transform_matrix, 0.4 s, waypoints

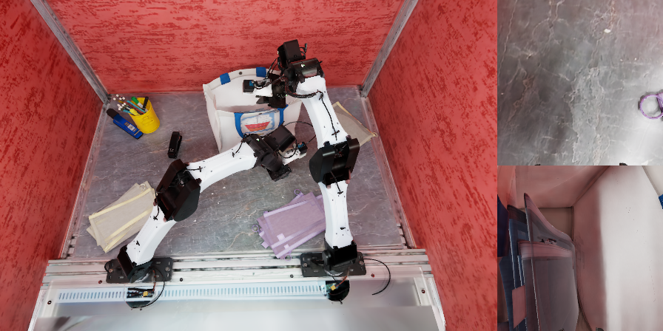R 501 -92 239, 29 56 -77, 92 4 38, 18. L 315 -166 78, 15 -40 -90, -93 -37 1, 46. Camera -115 -40 934, 47 -1 -88, -3 -100 -1
right matrix: -0.241 0.925 0.294 0.501 0.825 0.036 0.564 -0.092 0.511 0.378 -0.772 0.239; gripper: 0.018
left matrix: 0.338 -0.929 0.152 0.315 -0.838 -0.371 -0.399 -0.166 0.427 0.007 -0.904 0.078; gripper: 0.046

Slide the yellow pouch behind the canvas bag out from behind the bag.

right matrix: -0.307 0.868 0.390 0.471 0.804 0.017 0.595 -0.102 0.510 0.497 -0.703 0.307
left matrix: 0.386 -0.904 0.181 0.318 -0.814 -0.426 -0.394 -0.166 0.434 0.005 -0.901 0.082; gripper: 0.041
